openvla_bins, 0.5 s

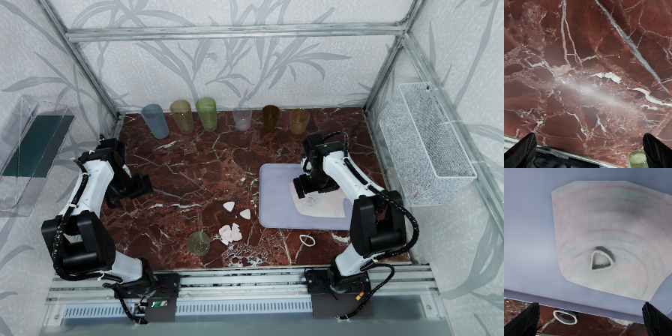R 210 85 952, 2 51 86, 97 -21 11, 92. L -387 104 917, 1 52 86, 89 -39 22, 94. Camera 963, -1 -51 -86

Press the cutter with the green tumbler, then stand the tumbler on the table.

45 158 110 129 107 93 254 128 128 128 128 128 128 255
